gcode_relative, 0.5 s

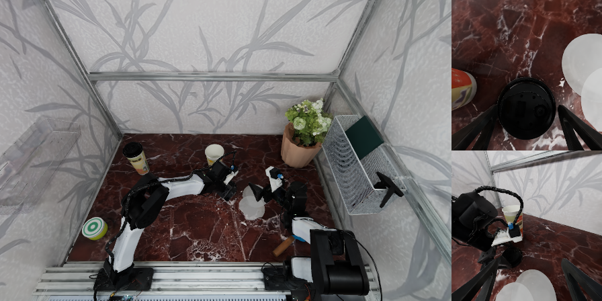R 335 -207 166, 78 60 -16, 61 -79 -2, 94. L 377 -71 23, 39 -39 -84, -71 -70 0, 88. Camera -121 -62 894, 64 0 -77, 0 -100 0

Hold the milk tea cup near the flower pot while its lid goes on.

T1 G91 G1 X0.1 Y-0.2 Z0.4 A0.0 B0.0 C0.0 S94.0
T2 G91 G1 X3.4 Y-2.7 Z1.1 A0.1 B0.0 C0.0 S79.9
